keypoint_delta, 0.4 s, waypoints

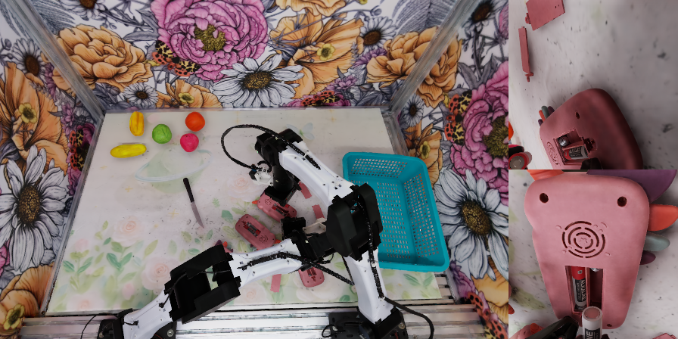R 97 779 310, 9 97 -23, 59 13 80, 9. L 112 810 264, -11 65 75, 11 76 -64, 0. Camera 843, 1 88 48, 100 -1 0

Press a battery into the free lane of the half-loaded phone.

R498510500505501507494499492 L497517498495506492496507493
